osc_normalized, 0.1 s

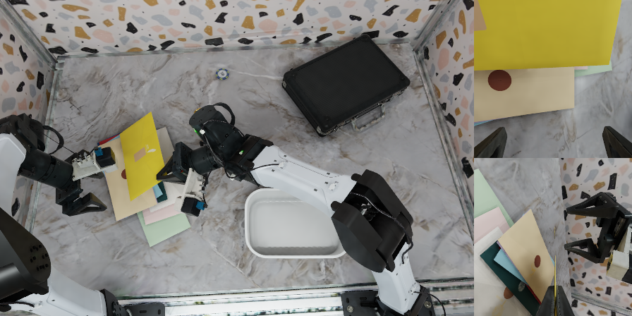R 297 191 136, -14 88 -45, 11 46 88, 1. L 284 343 98, -10 -47 -88, -94 -25 24, 86. Camera 51 38 828, 38 -2 -93, -5 -100 0

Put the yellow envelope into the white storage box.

[-0.079, -0.113, 0.068, -0.036, 0.028, -0.057, 1.00, -0.033, -0.069, -0.034, 0.027, -0.158, -0.010, -1.00]
